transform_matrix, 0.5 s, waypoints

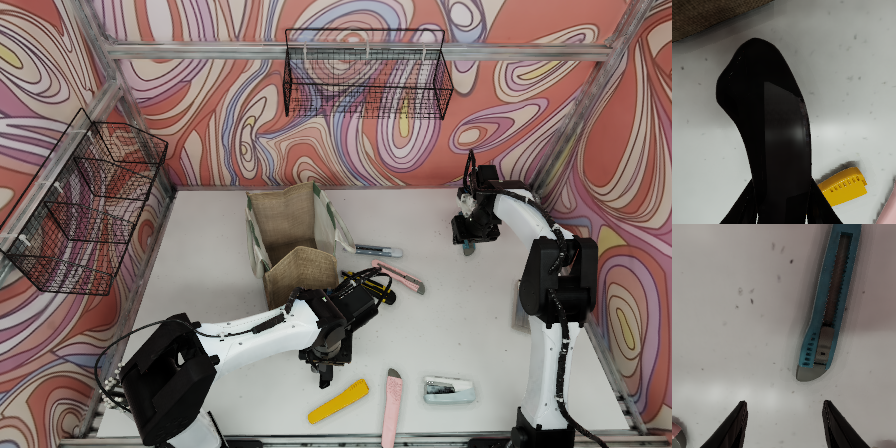R 494 -286 70, 23 2 -97, 10 -99 1, 55. L 190 79 73, 16 1 -99, -6 -100 -2, 32. Camera -117 60 888, 63 0 -77, 0 -100 0
right matrix: 0.968 0.104 0.230 0.494 0.103 -0.995 0.017 -0.286 0.231 0.007 -0.973 0.070; gripper: 0.055
left matrix: 0.985 -0.064 0.158 0.190 -0.067 -0.998 0.012 0.079 0.157 -0.022 -0.987 0.073; gripper: 0.032

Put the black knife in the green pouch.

right matrix: 0.904 0.338 0.263 0.479 0.324 -0.941 0.096 -0.243 0.280 -0.001 -0.960 0.089; gripper: 0.056
left matrix: 0.964 -0.167 0.205 0.196 -0.158 -0.986 -0.058 0.087 0.212 0.024 -0.977 0.157; gripper: 0.000
